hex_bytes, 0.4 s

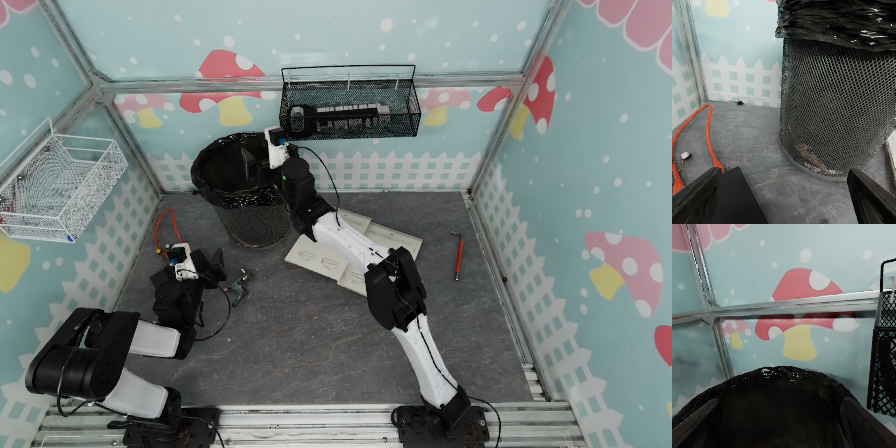R -183 524 663, -55 -16 82, 82 11 57, 83. L -356 738 487, -3 7 100, 99 -10 4, 93. Camera 882, 0 78 63, 100 0 0

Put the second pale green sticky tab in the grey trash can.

8839DE66061F7869741E0800800800800800800002
